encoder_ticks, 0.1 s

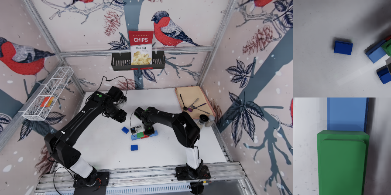R joints 45 114 82 -59 1 -56, 261 -48 45, 0 1 -100, 99 17 0, 31. L joints -30 94 97 -79 0 0, 290 133 221, 20 -12 -97, -51 -86 0, 73. Camera -125 -28 871, 66 -2 -75, -5 -100 -2
2557,3340,2986,1378,2063,1411,31,1710,3119,3153,1148,2049,2050,73

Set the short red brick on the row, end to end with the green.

2556,3340,2975,1388,2069,1411,20,1710,3119,3153,1148,2049,2050,74
